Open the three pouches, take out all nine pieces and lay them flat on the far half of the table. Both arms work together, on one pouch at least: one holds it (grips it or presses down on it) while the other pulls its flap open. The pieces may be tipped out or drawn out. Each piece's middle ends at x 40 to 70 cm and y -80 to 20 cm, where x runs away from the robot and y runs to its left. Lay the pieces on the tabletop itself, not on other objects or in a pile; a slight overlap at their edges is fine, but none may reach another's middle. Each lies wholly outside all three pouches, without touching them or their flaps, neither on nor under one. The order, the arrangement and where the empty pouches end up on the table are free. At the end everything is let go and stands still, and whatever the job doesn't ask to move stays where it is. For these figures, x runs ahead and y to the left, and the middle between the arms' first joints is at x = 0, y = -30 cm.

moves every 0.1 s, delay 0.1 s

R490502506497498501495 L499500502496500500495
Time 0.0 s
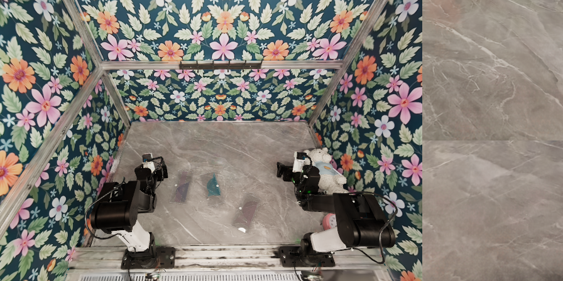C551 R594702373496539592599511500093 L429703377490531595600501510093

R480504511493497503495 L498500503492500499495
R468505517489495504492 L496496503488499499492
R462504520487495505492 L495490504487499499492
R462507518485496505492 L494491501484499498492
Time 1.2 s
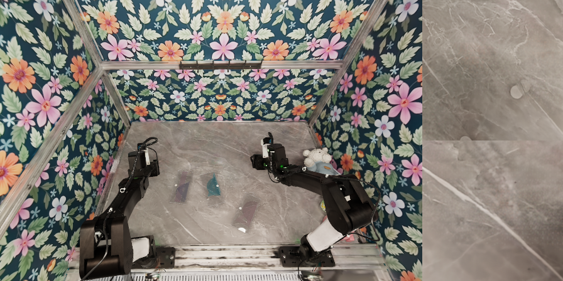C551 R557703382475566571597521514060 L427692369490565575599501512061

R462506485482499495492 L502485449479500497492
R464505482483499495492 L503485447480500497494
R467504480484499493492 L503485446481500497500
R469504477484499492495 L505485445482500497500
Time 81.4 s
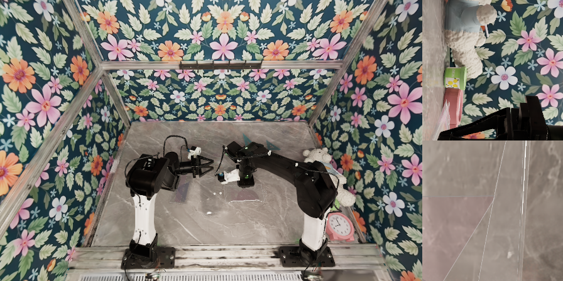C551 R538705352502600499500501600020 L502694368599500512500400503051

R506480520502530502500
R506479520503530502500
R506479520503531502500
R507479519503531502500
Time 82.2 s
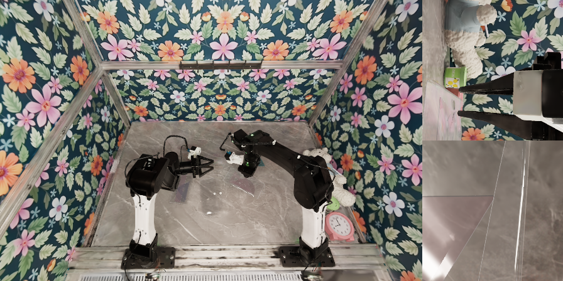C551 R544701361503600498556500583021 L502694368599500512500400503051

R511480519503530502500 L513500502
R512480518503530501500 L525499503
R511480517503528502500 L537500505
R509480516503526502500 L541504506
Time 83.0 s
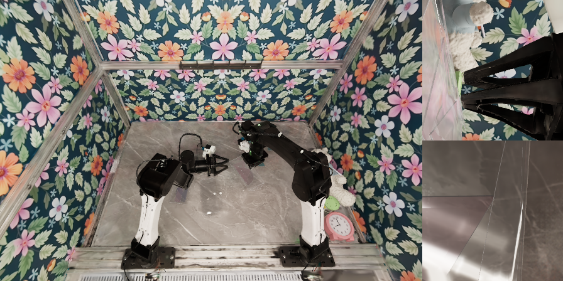C551 R551697368503600497590499543021 L521692368600499509499400501051

R514481518504528501500 L509507507498497502500
R511481514504523501500 L500508505498497502500
R508482511504519501500 L497507504499498501500
R504484508504512501500 L506506504
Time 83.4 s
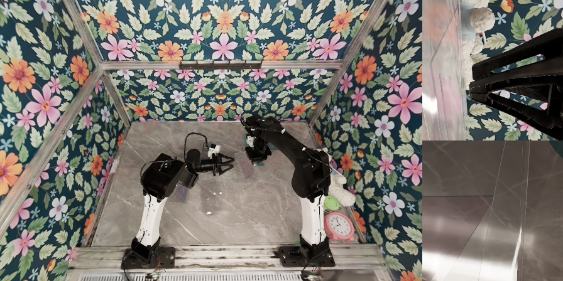C551 R555696371503600497598498519021 L525693369599500510500400502051

R502485506504507501500 L514506505
R501486506504503501500 L514503504
R501486506504502501500 L516501503
R501486507505501502500 L515501502
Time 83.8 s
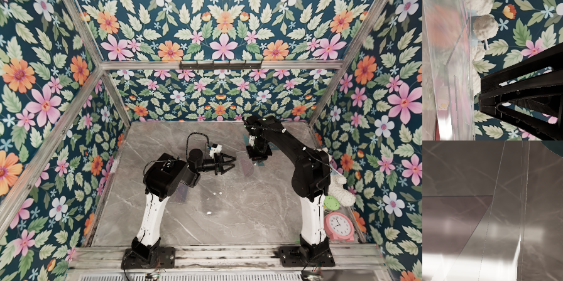C551 R555695371503600496599497513021 L528694371599500511500400503051

R501486507505501502500 L515502503
R501487506504501502500 L513503503
R500488505504500501500 L511504502
R499490503503500501500 L507503502
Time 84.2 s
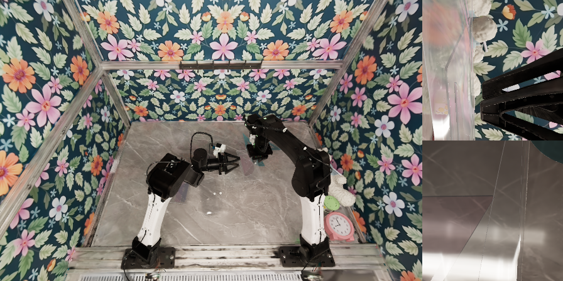C551 R555694373503600498599498511021 L533694371599500511500400502051

R500493500 L507503502
R500495499 L508503502
R500495499 L510502502
R500495500 L508502501
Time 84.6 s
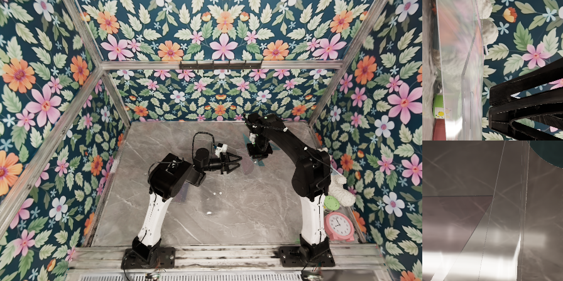C551 R555693373502600499599498511021 L535694372599500512500400503051

R500496500 L505502500500499501495
R500498500 L502503501500499501495
L501503501500499501492
L501502500500500501492
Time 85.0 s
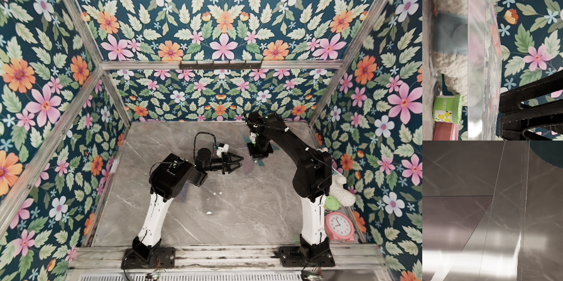C551 R555692373502600500599498511021 L536694372599501512500400503046

L501502499500500501492
L501501499500500500492
L501500499500500500492
L500500500500500500492
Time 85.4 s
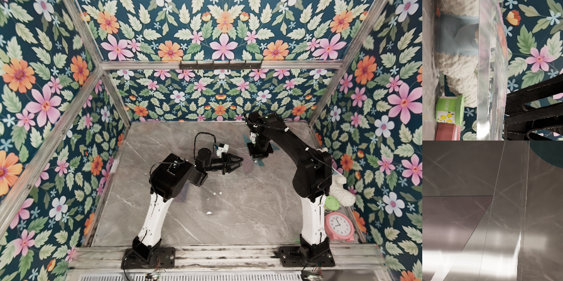C551 R555692373502600500599498511021 L537695372599501513501400503034

L500500500500500500492
L500500500500500500492
L500500500500500500492
L500500500500500500492
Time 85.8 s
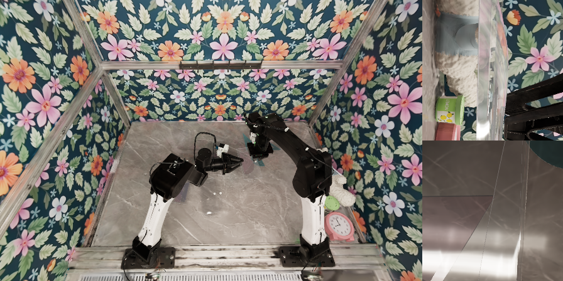C551 R555692373502600500599498511021 L537695372599501513501400503022

L500500500500500500492
L500499500500500500492
L500498500501500499494
L500497500501500499495
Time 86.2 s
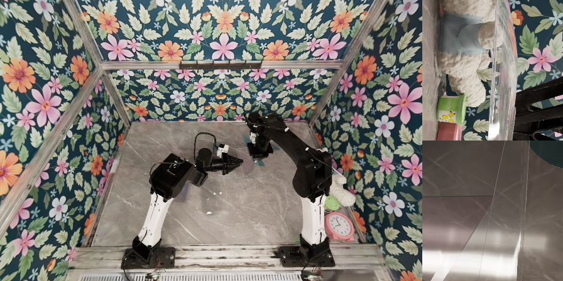C551 R555692373502600500599498511021 L537695372599502513502400504011

L500498500501500499495
L500498500500500499495
L500499500500500500495
L500499500500500500506
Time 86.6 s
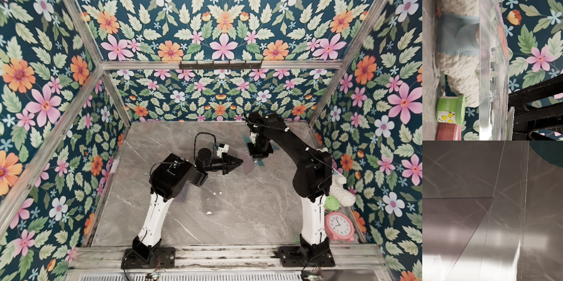C551 R555692373501600500599499511021 L537695372599501513501400503009

hold
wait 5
R501500500500500504500
R501499500499500508500
R501499500498500516500
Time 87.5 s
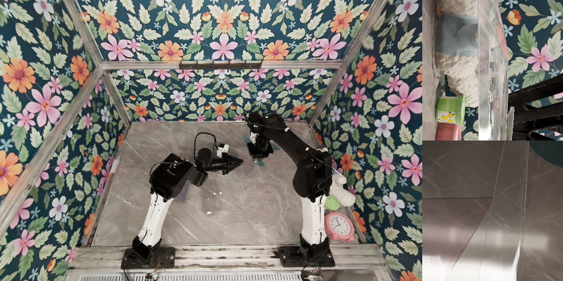C551 R555692373501600499599499511021 L537695372599501513501400502009

R502498500498500522500
R503497500498500526500
R502497500498500528500
R501497501498499528500
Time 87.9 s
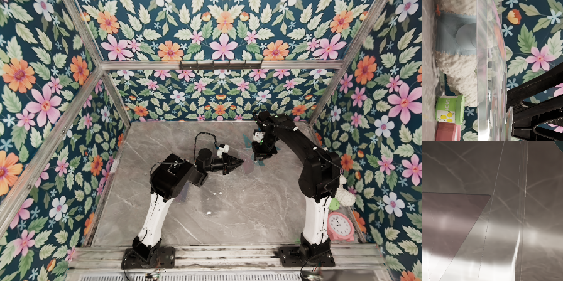C551 R556692373480598496597520510021 L537695371599501512501400503009

R501497501498499529500
R500497501499499525500
R500497501499500521500
R500497500501500514520
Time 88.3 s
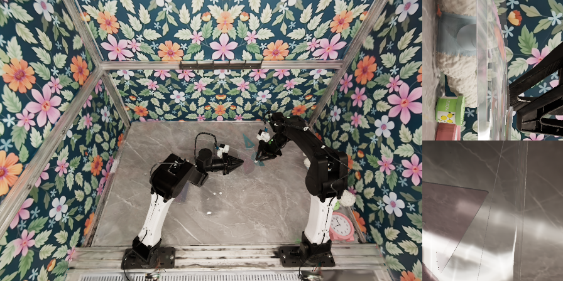C551 R558693373456590493589544508021 L537695372599502513501400503009

R499497500501500509520
R498498499501499506513
R496498498501499505500
R496498498501499504500
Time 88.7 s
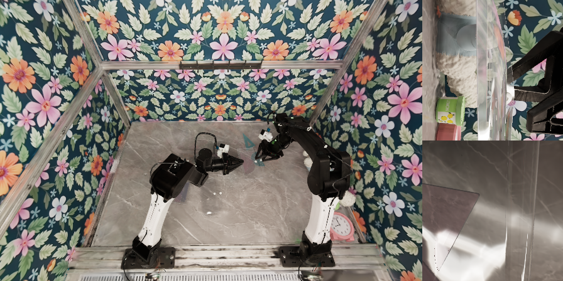C551 R559693374451587494586550508040 L537695372599501513501400503009

R496498498501499504500
R500504499500499504500
R503510499500499503500
R513512500
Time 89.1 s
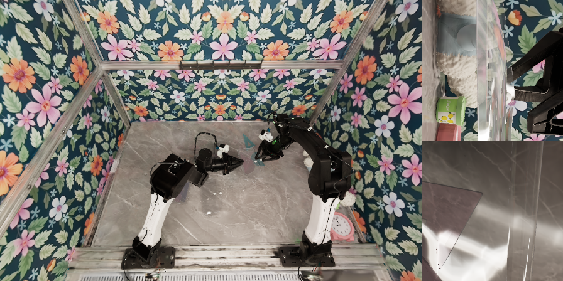C551 R559693374449586494585552509040 L537695372599502513501400503009

R522512502
R520508504
R518512502
R514515500
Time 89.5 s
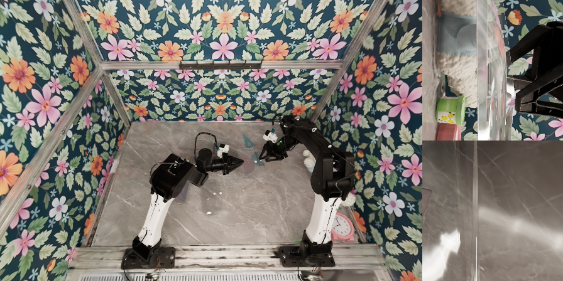C551 R564695374447585496584553509040 L537695372599502513501400503009

R512517499
R513517499497500499500
R512518499496500499500
R509517499496500499500
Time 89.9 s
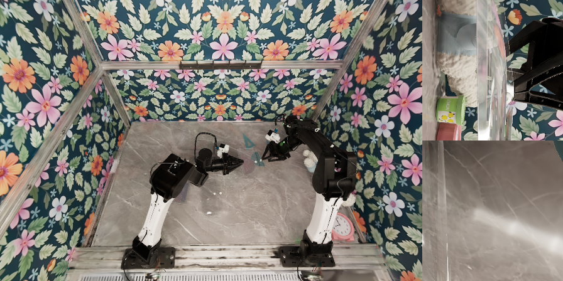C551 R567696375447585497584553510040 L537695371599502512501400503009

R509516499496499499500
R510517499496499499500
R511517499495500499500
R511517499495500499500
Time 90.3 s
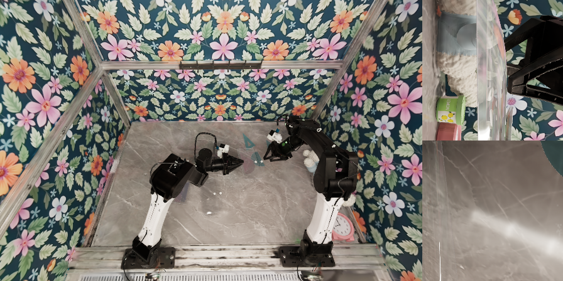C551 R570696375447585498584553511040 L537695371599502512501400503009

R508516498494500499500
R505515497494500499500
R503514497494500499500
R503513497494500499500
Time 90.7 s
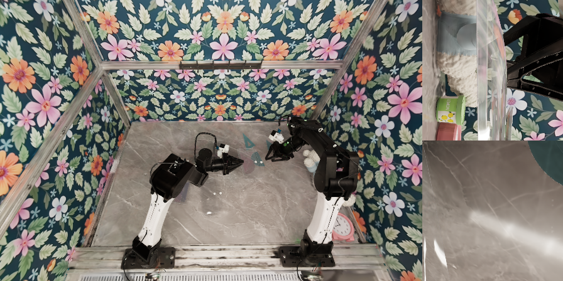C551 R572697375447585498584553511040 L537695371599502512501400503009

R503513497494500499500
R503513497494500499500
R503511499496500499500
R502505500
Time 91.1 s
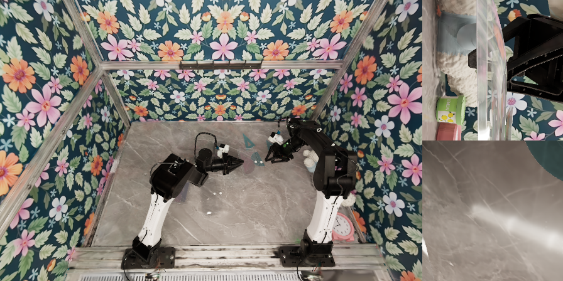C551 R572699375447584494584554509040 L537695371599502512501400503009

R502500501
R501499501
hold
hold
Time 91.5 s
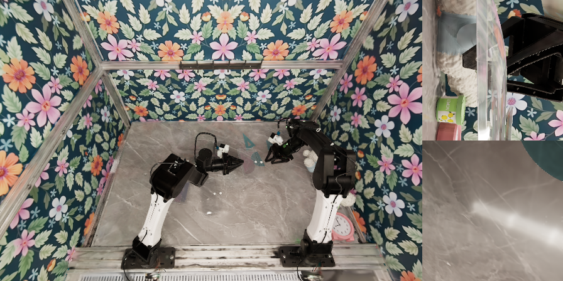C551 R572700375447584493584554509040 L537695371599502512501400503009

hold
R506490501 L491504510500498500500
R510481502 L483508519500495501500
R506481505502499497500 L474513530499492501500
R499487504502497494500 L470518536499489502500
R492494503501495492500 L470522537499489503500
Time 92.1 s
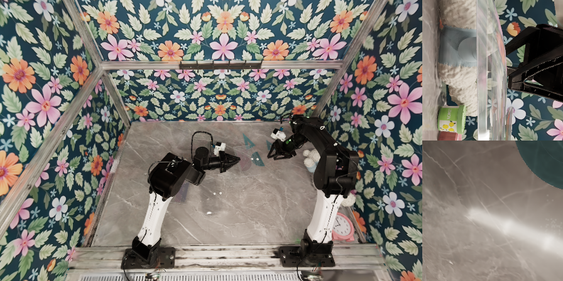C551 R574695377448585497585552510040 L532695376598502517501400503009

R491498501500496493500 L479523529499492503500
R482503505502495491500 L480525530499492503500
R477508508503495489500 L478527533498491504500
R471509513506494486500 L474530538497489505500
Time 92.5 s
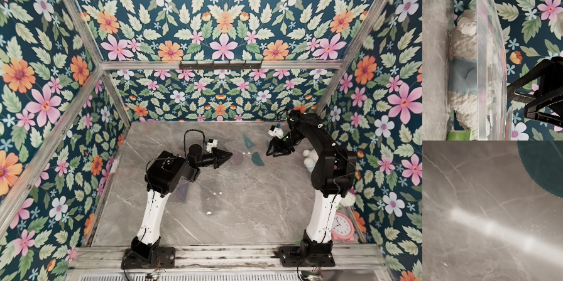C551 R572692379455589498588545517040 L525697385597502525502400502009

R465508519510495485500 L484531535495490508500
R463506522513496485500 L496532529494492511500
R468504522512498487500 L506530521494495512500
R467502523514499488500 L506529514494496511500
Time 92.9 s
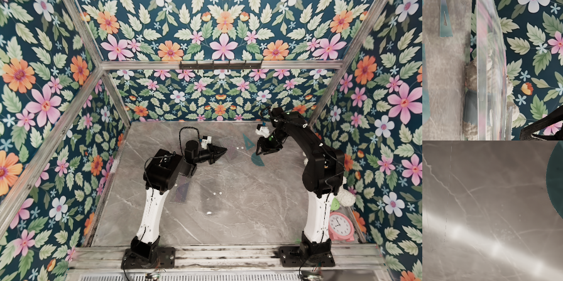C551 R560693382467594502591531529040 L520701394594508533507400503009

R466500523515500489500 L505528508493497510500
R462499522516500489500 L504525504493498509500
R458496521517500491500 L503520504495499508500
R457494520518501492500 L502514504496499507500
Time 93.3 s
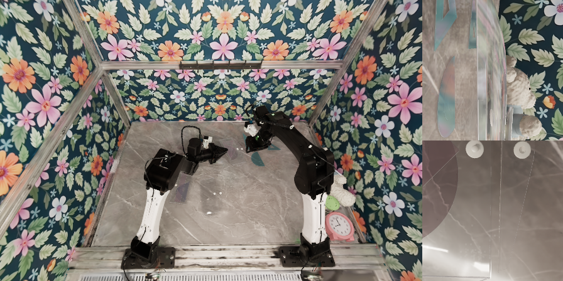C551 R548692386477597513592517536040 L521705396592517535515401508009

R458492519518502493500 L502509504497499506500
R468494518515503495500 L502506504498499505500
R468493517515503496500 L492501500499499505500
R468492515515503497500 L483497497499499506500
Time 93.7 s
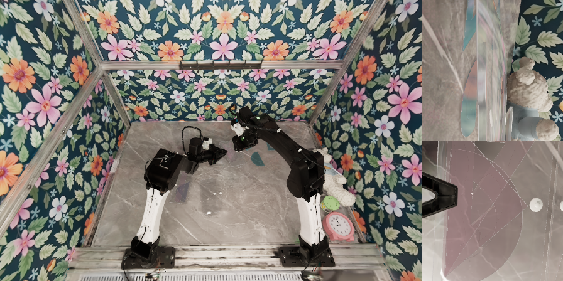C551 R535689389483595525591505541040 L520709396591523534520403512009

R475494514512503498500 L471494491499500507500
R482496511509503500500 L462494488499500507500
R492498510506504500500 L456497487498500507500
R496500509504504500500 L456501485497501508500
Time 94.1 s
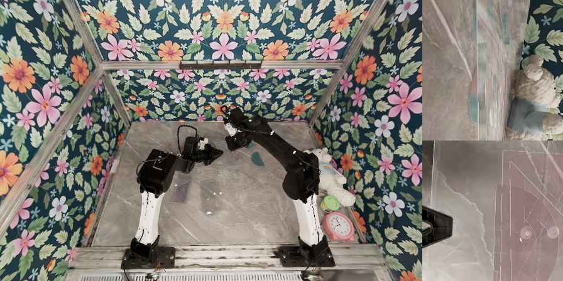C551 R529687390485593533591500542040 L513706393589528535526404512009

R496501509504503501500 L459503481496502508500
R496501508503503501500 L460502479496502508500
R496501507503502501500 L460502478495503507500
R498502504 L460503478495503507500
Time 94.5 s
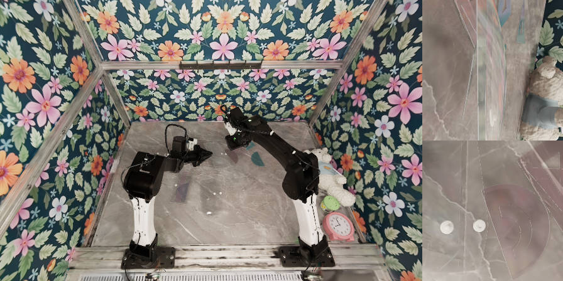C551 R529687391486592536592499540040 L499704390587535536532406513009

R499501503 L473506482495503505500
L476507482494503505500
L480507482494503505500
R500502498 L478506482494503505500
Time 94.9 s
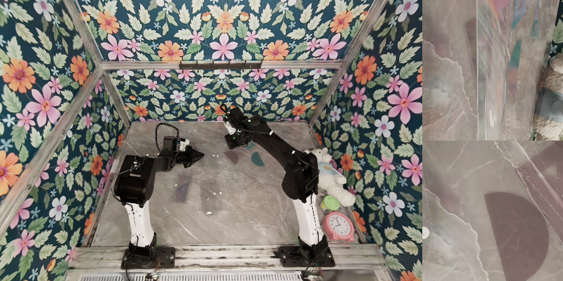C551 R528687393485591538592499539040 L489703386585540535537408514009

R501502497 L480502485494502507500
R501502498 L485500486493502508500
R501502498 L490498488492502510500
L491495493493501512500
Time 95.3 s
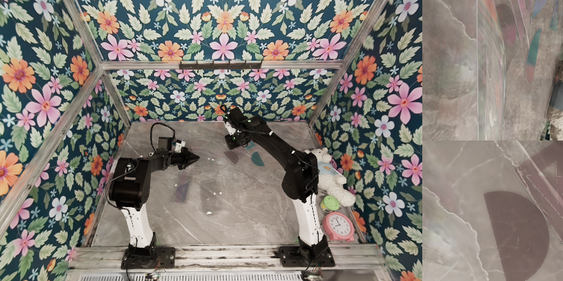C551 R528687393486592537592499539040 L484703383583547532543411517009

L492496496495500510500
L493498496494500511500
L494499495492500512500
L495498496492500512500
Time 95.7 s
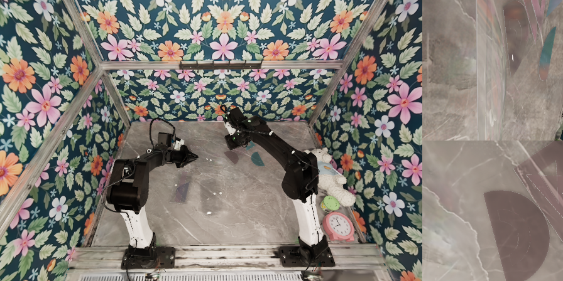C551 R528688393486592537592499539040 L482700382578555530551416520009

L495497495493500512500
L496499492492500512500
L498500492493500509500
L498500494495500506500
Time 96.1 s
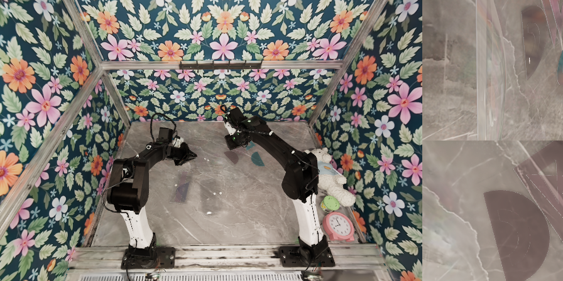C551 R528688393486592537592499539040 L481699383572563528559423523009

L498501495496500504500
L498500496497500503500
L499499497
L500498498
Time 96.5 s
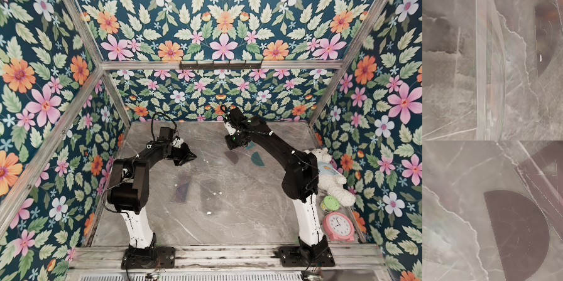C551 R528688393486592537592499539040 L480699382570567526561425525009

L500497499
L500498499
hold
hold
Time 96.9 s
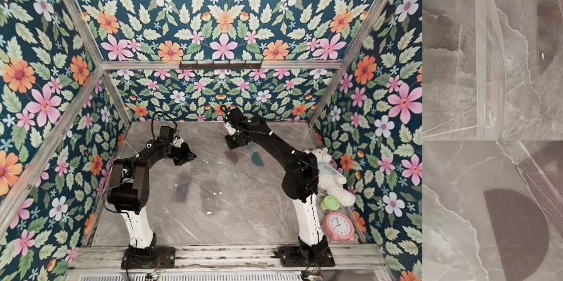C551 R528688392486592537592499539040 L480699382569568525563426526009

hold
hold
hold
R504502503499496500500
R509506506498491499500
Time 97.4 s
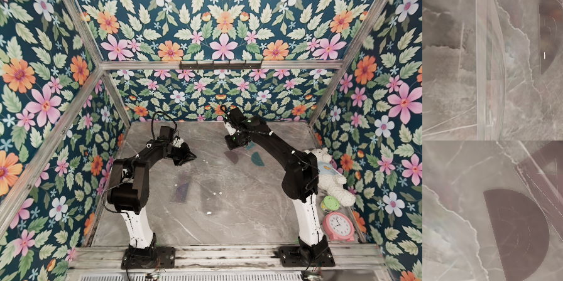C551 R528688392486592537592498539040 L480699381569568525563427526009

R515511511498484499500
R522517517497478499500
R526521520497474500500
R525524520497471501500
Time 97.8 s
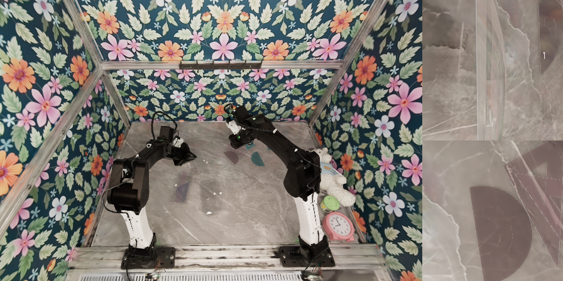C551 R534690396483593533586498550040 L480699381569568525563427526009

R521520518500468503500
R517514516502468504500
R508507512503475505500
R506506511503478505500
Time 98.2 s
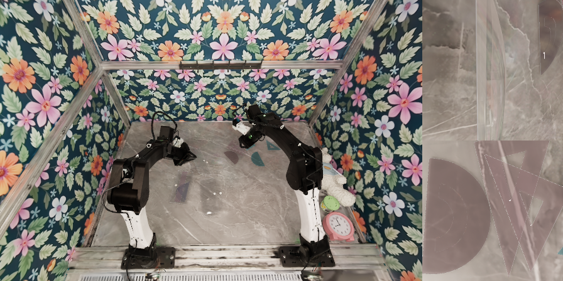C551 R545697401476594525572500570040 L480699381569568525563427526009

R504505510503480506500
R504504510503482506500
R507505509503485505500
R505504507502488505500
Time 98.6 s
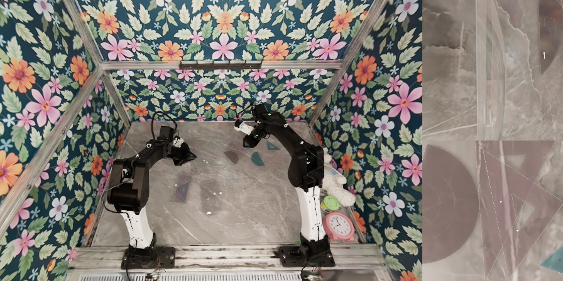C551 R548699404469592523559500581040 L480699381569568525563427526009

R502503506502489505500
R500504506502490505500
R501504506502490505500
R503504507502491505500
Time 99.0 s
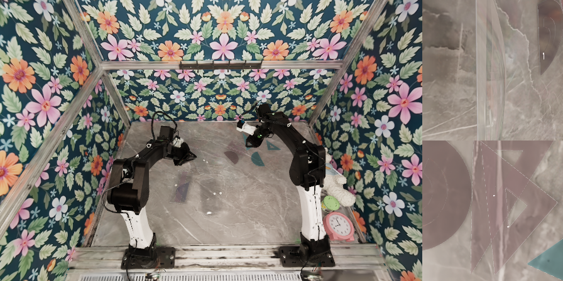C551 R551700405466591521551500586040 L480699381569568525563427526009

R503503507502492505500
R500502506501494504500
R497500505501496504500
R495500504500497504500
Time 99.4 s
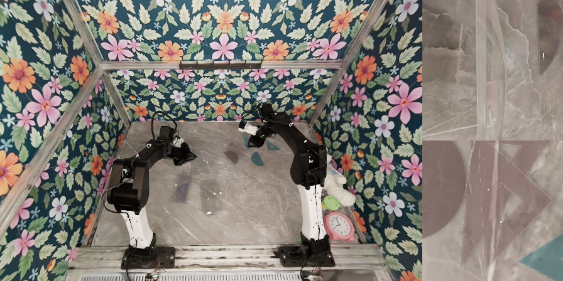C551 R553701406463591520546499589040 L480699381569568525563427526009

R495500503500498504500
R496500503500498503500
R497501501
R499501501
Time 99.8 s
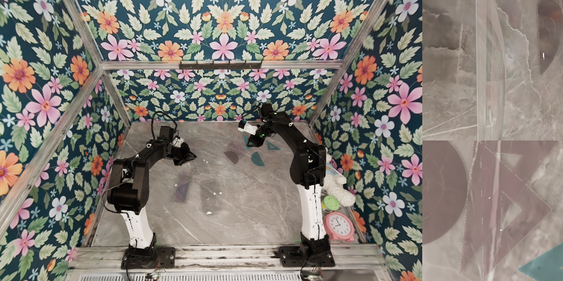C551 R552701407461590520545499589040 L480699381569568525563427526009

hold
hold
hold
hold
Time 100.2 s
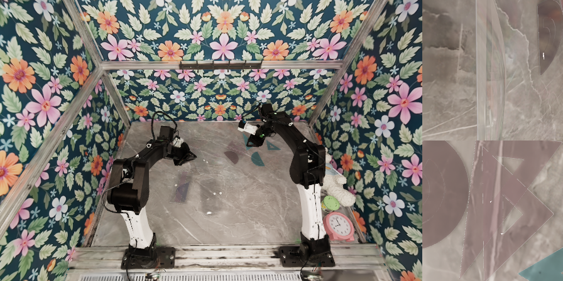C551 R552701407460589520544500590041 L480699381569568525563427526009

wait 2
R491512503 L510500493500501499500
R482523507 L519500485501502498500
R483522507 L518501486
R479527508 L522501482500502497500
R474527510 L525502482500502497500
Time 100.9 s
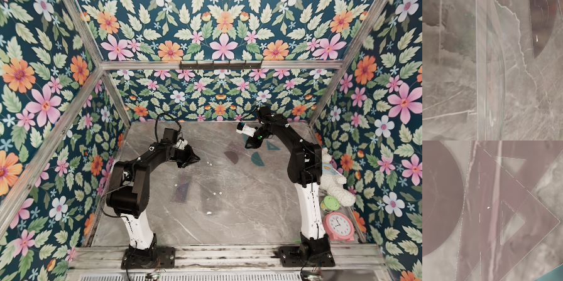C551 R550707409460590518544502590041 L486698377571566524563425522009

R470530513 L530503476499502496500
R476525511 L524502482499502497500
R484519508 L525501483500501497500
R492511508503502499500 L527501482500501496500
